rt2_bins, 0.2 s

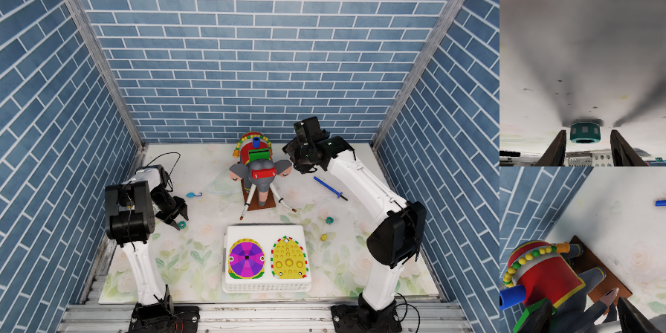R 461 -105 239, 62 15 -77, -52 -65 -55, 62. L 317 307 19, -22 -36 -91, 83 -55 1, 43. Camera -123 63 882, 64 -2 -77, -1 -100 1

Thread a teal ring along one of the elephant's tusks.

0 128 128 128 128 128 128 85 128 128 128 128 128 128 136
